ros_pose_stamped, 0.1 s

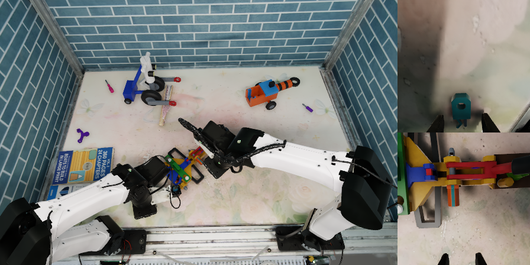R 216 -17 102, 25 22 -94, 66 -75 0, 25. L 106 204 16, -1 0 -100, -96 -26 1, 38. Camera -100 31 833, 51 0 -86, -2 -100 -1
right_pose: {position: {x: 0.2158, y: -0.0169, z: 0.1016}, orientation: {x: -0.922, y: -0.350, z: -0.158, w: 0.059}}
right_gripper: {position: 0.0252}
left_pose: {position: {x: 0.1059, y: 0.2037, z: 0.0164}, orientation: {x: 0.795, y: -0.607, z: -0.005, w: 0.004}}
left_gripper: {position: 0.0383}

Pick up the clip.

right_pose: {position: {x: 0.2159, y: -0.0169, z: 0.1016}, orientation: {x: -0.922, y: -0.349, z: -0.158, w: 0.059}}
right_gripper: {position: 0.0246}
left_pose: {position: {x: 0.1074, y: 0.2013, z: 0.0146}, orientation: {x: 0.795, y: -0.606, z: -0.002, w: 0.006}}
left_gripper: {position: 0.0386}
